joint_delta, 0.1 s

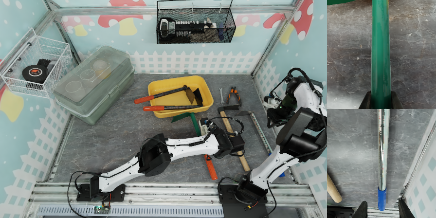R joints -30 106 92 -81 4 -38, 277 -476 131, -12 -3 -99, 14 -99 1, 34. L joints -76 145 132 -74 -39 -86, 230 -146 60, 60 15 -79, 22 -97 -2, 21. Camera -123 35 829, 57 0 -82, 1 -100 0

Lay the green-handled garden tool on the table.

R500500500500500500501 L502506491521501504479
